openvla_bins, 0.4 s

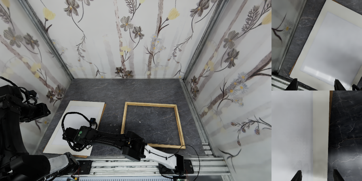R -295 310 726, -17 33 93, 98 14 12, 41. L -515 132 606, -15 32 94, 92 -29 24, 50. Camera 803, 1 -64 -77

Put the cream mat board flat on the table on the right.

128 129 129 128 129 128 109 128 128 128 128 128 128 137
